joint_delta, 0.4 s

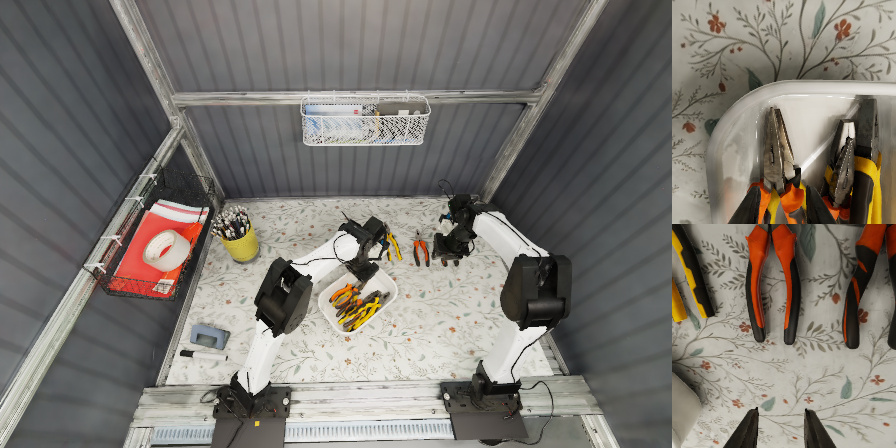R joints 1 110 89 -63 -9 7, 384 -268 104, 9 17 -98, -8 -98 -18, 28. L joints -41 125 106 -62 4 9, 336 -13 77, 6 -16 -98, -78 -63 5, 27. Camera -89 76 884, 62 -1 -78, -2 -100 -1

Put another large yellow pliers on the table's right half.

R596447449512552720501 L532385404499498528501
